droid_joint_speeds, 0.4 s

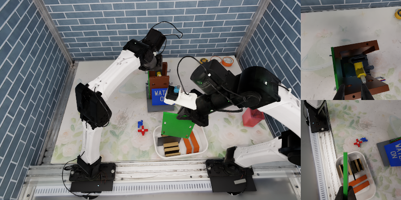R joints 64 70 96 -81 -8 -12, 98 -61 337, 13 56 -82, 98 -21 0, 5. L joints -38 118 124 -62 -13 -28, 426 17 251, 57 -16 -81, -15 -98 9, 25. Camera -179 35 836, 57 0 -82, -3 -100 -2

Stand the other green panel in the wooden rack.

[-0.11, -0.12, -0.58, 0.40, -0.29, -0.47, 1.00, 0.02, 0.15, 0.13, -0.02, -0.07, -0.08, 0.73]
